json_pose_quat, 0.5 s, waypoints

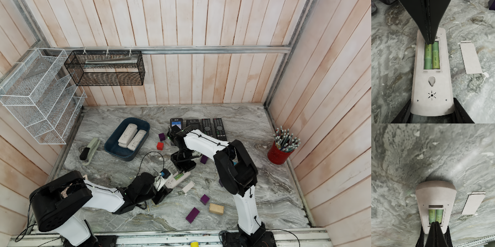R 282 -46 48, -14 17 -97, -78 -63 0, 0. L 228 17 13, 48 -61 -63, -79 -61 0, 49. Camera -138 -68 891, 64 -1 -77, -2 -100 -1
{"right": {"position": [0.282, -0.046, 0.048], "rotation": [0.047, -0.896, 0.430, 0.102], "gripper": 0.000}, "left": {"position": [0.228, 0.017, 0.013], "rotation": [0.188, 0.810, -0.398, 0.388], "gripper": 0.049}}

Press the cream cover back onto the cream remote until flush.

{"right": {"position": [0.245, -0.075, 0.056], "rotation": [0.107, -0.899, 0.421, 0.061]}, "left": {"position": [0.227, 0.017, 0.013], "rotation": [0.192, 0.807, -0.404, 0.386], "gripper": 0.042}}
